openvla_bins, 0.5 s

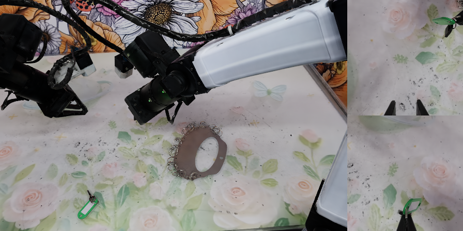R -83 -17 601, -46 22 86, 69 -52 50, 2. L -222 -18 590, 45 36 82, 62 53 -57, 23. Camera 512, -2 -71 -71

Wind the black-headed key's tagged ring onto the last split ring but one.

128 127 128 128 128 128 0 128 127 129 129 128 129 61
